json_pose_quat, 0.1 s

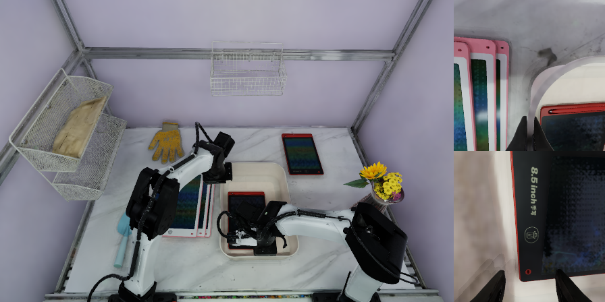R 180 -64 33, 11 -3 -99, 99 0 11, 51. L 409 74 69, 23 -13 -97, 1 -99 14, 4. Camera -126 65 895, 63 -1 -77, -1 -100 1
{"right": {"position": [0.180, -0.064, 0.033], "rotation": [0.051, 0.706, 0.705, 0.028], "gripper": 0.051}, "left": {"position": [0.409, 0.074, 0.069], "rotation": [0.068, 0.991, 0.010, 0.113], "gripper": 0.004}}

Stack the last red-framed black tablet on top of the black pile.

{"right": {"position": [0.185, -0.057, 0.026], "rotation": [0.053, 0.703, 0.707, 0.047], "gripper": 0.050}, "left": {"rotation": [0.069, 0.991, 0.009, 0.114], "gripper": 0.000}}
